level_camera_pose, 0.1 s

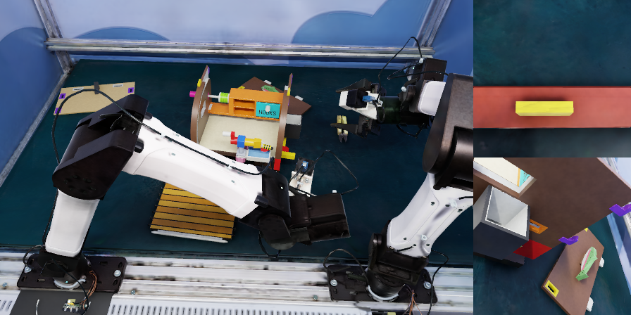R 239 525 634, -78 38 51, 16 -66 74, 72. L 119 616 406, 27 73 63, 92 -1 -39, 21. Camera 686, 0 74 68, 100 0 0
R560631409422538551516434574072 L530654352527573563592499461021

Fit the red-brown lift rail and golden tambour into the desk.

R560631409422538551516434574073 L530654352527571565593500462019
